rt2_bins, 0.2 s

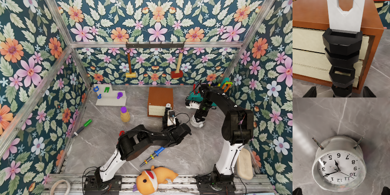R 382 -292 88, 0 0 -100, 87 -50 0, 93. L 365 -72 93, 96 14 -24, 14 -99 -1, 55. Camera -119 66 889, 64 1 -77, 0 -100 -1

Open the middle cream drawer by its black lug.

0 128 128 128 128 128 128 0 134 129 127 128 128 128 102
